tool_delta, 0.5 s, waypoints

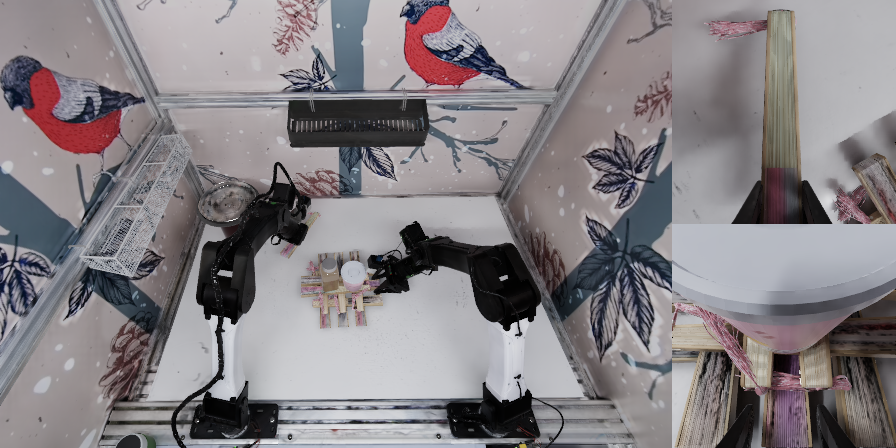R 116 871 474, -70 71 -6, -6 3 100, 46. L -135 819 621, 19 91 37, 89 1 -46, 27. Camera 895, -1 77 63, 100 1 0

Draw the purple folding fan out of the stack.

R500500500500500500499 L504499497500502500494
